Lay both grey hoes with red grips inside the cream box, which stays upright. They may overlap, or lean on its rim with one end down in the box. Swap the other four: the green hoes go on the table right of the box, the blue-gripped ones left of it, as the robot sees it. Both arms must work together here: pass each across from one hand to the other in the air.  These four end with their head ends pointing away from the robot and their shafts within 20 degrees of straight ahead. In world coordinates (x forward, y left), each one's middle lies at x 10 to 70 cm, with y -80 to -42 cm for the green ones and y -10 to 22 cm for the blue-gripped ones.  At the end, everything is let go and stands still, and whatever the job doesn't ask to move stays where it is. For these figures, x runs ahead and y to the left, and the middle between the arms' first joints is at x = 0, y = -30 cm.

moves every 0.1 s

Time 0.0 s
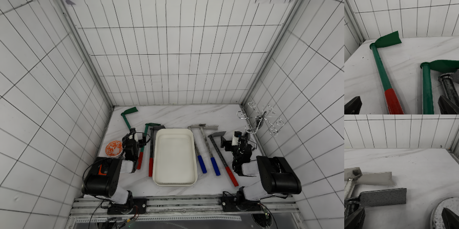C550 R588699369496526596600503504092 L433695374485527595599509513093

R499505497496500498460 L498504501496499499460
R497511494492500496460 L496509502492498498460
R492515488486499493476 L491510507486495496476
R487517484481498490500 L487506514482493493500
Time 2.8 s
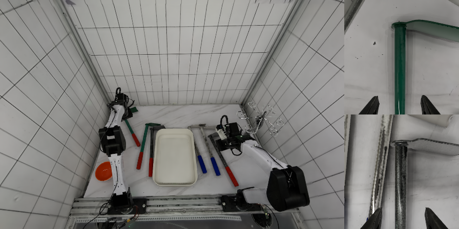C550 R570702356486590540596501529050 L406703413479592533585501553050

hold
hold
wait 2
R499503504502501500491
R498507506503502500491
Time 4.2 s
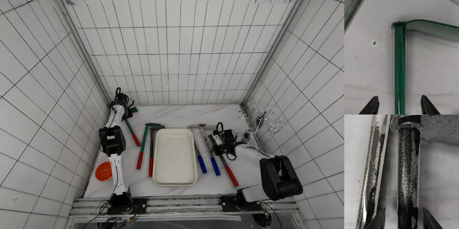C550 R568718356485590541595502530041 L406703413479592533585501553050

R504513496498502499500
R504511496498502499500
R504509496498502498500
R504509497498502498500
R504509497499502498500
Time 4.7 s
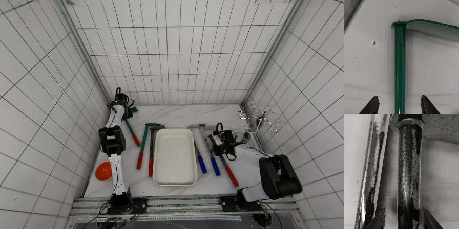C550 R567718356485590541595502530041 L406703413479592533585501553050

R504508497
R504507497
R503505497
R502503499
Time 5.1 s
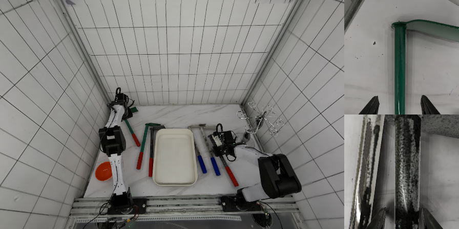C550 R568720355486590541596502529041 L406703413479592533585501553050

hold
hold
hold
hold
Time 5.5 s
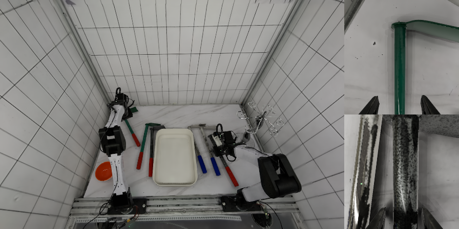C550 R569720355487590541596501529041 L406703413479592533585501553050

hold
R501501500499500500460 L499505504502501501500
R503501500499500500460 L498510508503502501500
R503501500499500501480 L496527510504502501500
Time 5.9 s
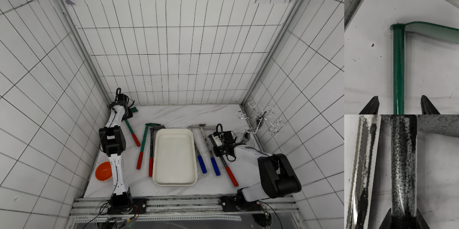C550 R569720355487590541596501528021 L405705415478591535585500553050

R502501500499500501480 L495539511504502501500
R500492507503499501479 L496545506502502500500
R500483515507499501490 L497542504501501500500
R500470512506500501490 L499534501499501500500
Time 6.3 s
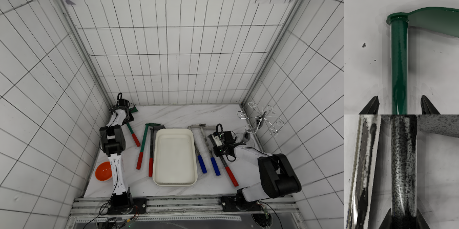C550 R569720355487590541596501528021 L404716415478591536585500552050

R501458509504500500490 L500528497497501500500
R491439505505502499490 L501520497497501500500
R480424504507504498490 L500515497
R458420502510504497490 L500513497
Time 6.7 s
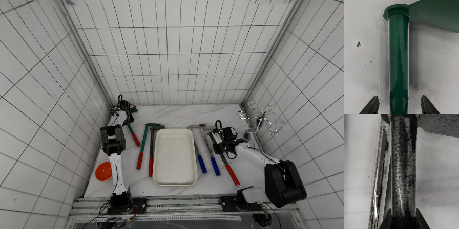C550 R566711354489591540596500528021 L404718415478591536585500552050

R445425498510505496490 L500513496
R436437491508505495490 L501513496497501500500
R435445488507506495490 L501513496497501500500
R434457488504506495490 L501512496497501500500
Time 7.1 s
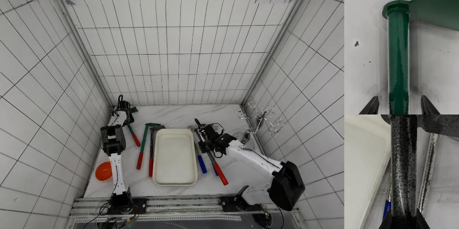C550 R538691349489589544594494534021 L404720415478591535585500552050

R433467487501505494490 L500509496
R433477483497507495490 L500504498
R432482479494508496490 L500503498
R437494477488513501490 L500503497
